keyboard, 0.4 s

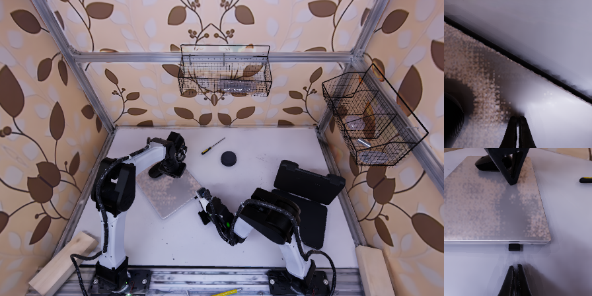R -96 875 419, -57 44 69, 77 -1 63, 0. L -217 862 546, 2 99 14, 93 3 -35, 0. Camera 893, -1 77 63, 100 1 0

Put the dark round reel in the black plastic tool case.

R> d12 r22 s3 L> a9 r51 s2 i1 q1
